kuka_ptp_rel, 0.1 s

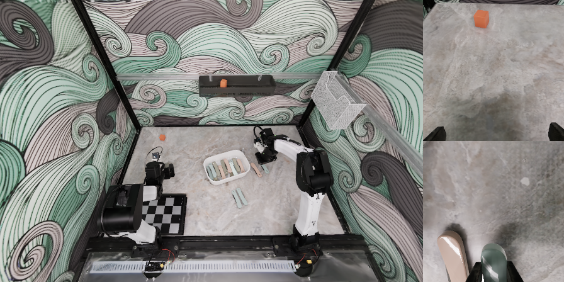R joints 10 118 85 -47 -1 -8, 419 -228 35, 18 5 -98, 31 -95 1, 22. L joints 4 89 24 34 -3 -3, 379 332 63, 85 9 -52, 11 -99 1, 93. Camera -125 58 876, 64 0 -76, -1 -100 -1

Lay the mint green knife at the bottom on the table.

R: PTP_REL {A1 -0.06, A2 0.40, A3 -0.50, A4 0.61, A5 -0.11, A6 -0.12}
R: GRIP(0.0)
